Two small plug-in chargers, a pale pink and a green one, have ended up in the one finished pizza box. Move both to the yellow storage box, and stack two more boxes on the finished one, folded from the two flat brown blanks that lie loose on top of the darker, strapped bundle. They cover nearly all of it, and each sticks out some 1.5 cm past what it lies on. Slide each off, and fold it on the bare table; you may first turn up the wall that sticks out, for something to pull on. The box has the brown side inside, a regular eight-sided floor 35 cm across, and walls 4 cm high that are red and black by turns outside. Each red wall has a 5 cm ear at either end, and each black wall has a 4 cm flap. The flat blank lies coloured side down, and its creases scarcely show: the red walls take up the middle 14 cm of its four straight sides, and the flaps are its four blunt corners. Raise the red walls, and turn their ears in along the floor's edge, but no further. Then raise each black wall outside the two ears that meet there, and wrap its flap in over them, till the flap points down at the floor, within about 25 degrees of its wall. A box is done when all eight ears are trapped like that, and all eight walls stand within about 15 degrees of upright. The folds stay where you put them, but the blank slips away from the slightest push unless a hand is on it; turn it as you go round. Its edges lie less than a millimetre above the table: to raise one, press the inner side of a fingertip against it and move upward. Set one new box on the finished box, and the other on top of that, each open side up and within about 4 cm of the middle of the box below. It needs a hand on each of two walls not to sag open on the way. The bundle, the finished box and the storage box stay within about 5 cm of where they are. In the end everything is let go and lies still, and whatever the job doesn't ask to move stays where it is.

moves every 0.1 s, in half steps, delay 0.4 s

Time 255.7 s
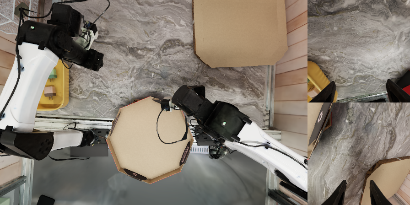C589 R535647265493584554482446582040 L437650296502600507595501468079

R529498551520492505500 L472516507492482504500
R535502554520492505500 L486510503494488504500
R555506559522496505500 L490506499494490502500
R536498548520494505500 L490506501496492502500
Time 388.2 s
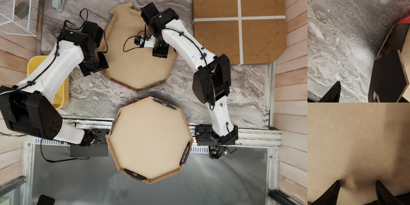C589 R507681317502599511508489599059 L434677293484599495591516539063

R494528494 L545490522505506488500
R494528494 L545488520503506490500
R494528494 L543484520503504490492
R494528494 L535488510502502492492
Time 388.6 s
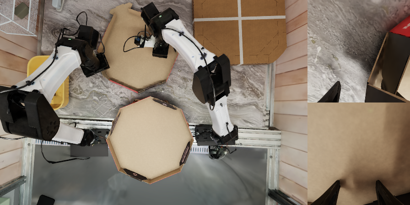C589 R507681317502599511508489599059 L436681294493600499592507539063

R494528494 L532490506500500492495
R494528494 L530492506500500492500
R494528494 L530492506500500492500
R494528494 L530494508498502492500
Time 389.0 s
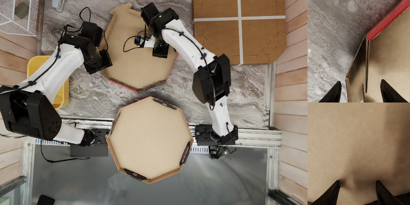C589 R507681317502599511508489599059 L441678297494600501593505537056

R494528494 L532498508498502492500
R494528494 L530502506500502492500
R494528494 L526504505500502492500
R494528494 L522504505502502492500
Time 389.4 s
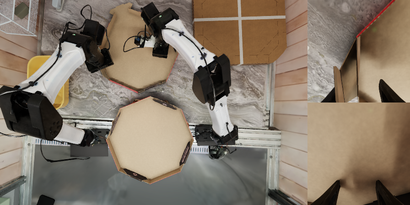C589 R507681317502599511508489599059 L443676298494600501593505537056

R494528494 L520504505502502492500
R494528494 L520504505502502492500
R494528494 L520504505502502492500
R494528494 L518504505502502492500
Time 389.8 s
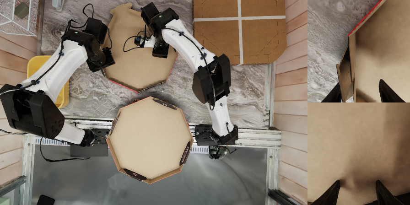C589 R507681317502599511508489599060 L444676298494600500593506537056

R494528494 L514502507502502494500
R494528494 L508502508
R494528494 L504500506
R494528494 L502498506
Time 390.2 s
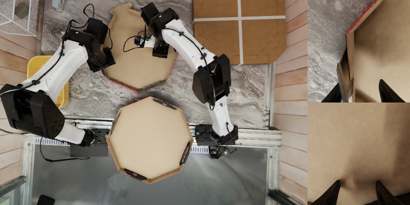C589 R507681317502599511508489599060 L445676298495600500593505537056

R494528494 L500498504
R494528494
R494528494
R494528494
